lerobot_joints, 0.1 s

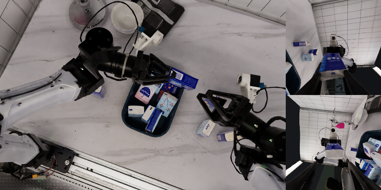R joints 6 90 29 74 -68 98, 304 -111 230, 26 96 8, 10 6 -99, 73. L joints -25 95 51 38 58 -79, 320 -7 239, 10 -99 -5, -10 -6 99, 43. Camera 145 0 751, 20 7 -98, 34 -94 0
{"right_j1.pos": 6.3, "right_j2.pos": 89.8, "right_j3.pos": 29.1, "right_j4.pos": 73.7, "right_j5.pos": -67.6, "right_j6.pos": 97.6, "right_grip.pos": 82, "left_j1.pos": -25.4, "left_j2.pos": 95.2, "left_j3.pos": 50.9, "left_j4.pos": 37.9, "left_j5.pos": 58.2, "left_j6.pos": -78.8, "left_grip.pos": 48}

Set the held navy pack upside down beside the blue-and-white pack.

{"right_j1.pos": 9.6, "right_j2.pos": 94.3, "right_j3.pos": 31.7, "right_j4.pos": 77.1, "right_j5.pos": -64.6, "right_j6.pos": 98.7, "right_grip.pos": 82, "left_j1.pos": -25.4, "left_j2.pos": 95.2, "left_j3.pos": 50.9, "left_j4.pos": 37.8, "left_j5.pos": 58.2, "left_j6.pos": -78.8, "left_grip.pos": 40}
